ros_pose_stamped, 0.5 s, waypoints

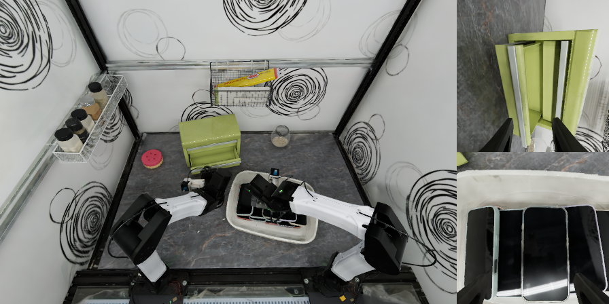R 266 -104 122, 51 -10 -85, -20 -98 0, 93. L 393 144 129, 88 22 -42, 42 6 90, 40. Camera -126 64 887, 64 -1 -77, -2 -100 0
right_pose: {position: {x: 0.2658, y: -0.1044, z: 0.1216}, orientation: {x: 0.958, y: -0.096, z: 0.269, w: 0.025}}
right_gripper: {position: 0.0929}
left_pose: {position: {x: 0.3927, y: 0.1437, z: 0.1285}, orientation: {x: 0.533, y: 0.654, z: 0.431, w: 0.320}}
left_gripper: {position: 0.0396}

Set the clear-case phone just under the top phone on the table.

right_pose: {position: {x: 0.2570, y: -0.1222, z: 0.1136}, orientation: {x: 0.963, y: -0.092, z: 0.252, w: 0.031}}
right_gripper: {position: 0.0938}
left_pose: {position: {x: 0.3941, y: 0.1412, z: 0.1379}, orientation: {x: 0.527, y: 0.655, z: 0.432, w: 0.327}}
left_gripper: {position: 0.0400}
